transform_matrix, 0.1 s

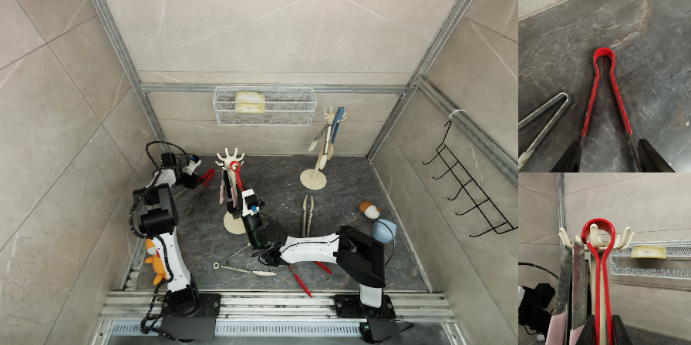R 284 131 333, 87 35 35, 38 -93 0, 15. L 522 379 67, 54 -33 -78, -50 -87 2, 49. Camera -114 72 885, 64 0 -77, 1 -100 1
right matrix: -0.322 0.379 0.868 0.284 -0.137 -0.925 0.353 0.131 0.937 -0.005 0.350 0.333; gripper: 0.015
left matrix: 0.679 -0.497 0.540 0.522 -0.375 -0.867 -0.328 0.379 0.631 0.021 -0.775 0.067; gripper: 0.049

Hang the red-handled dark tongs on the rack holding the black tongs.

right matrix: -0.335 0.390 0.858 0.283 -0.138 -0.921 0.365 0.133 0.932 0.004 0.363 0.325; gripper: 0.000
left matrix: 0.679 -0.498 0.539 0.522 -0.375 -0.867 -0.329 0.379 0.632 0.021 -0.775 0.067; gripper: 0.050
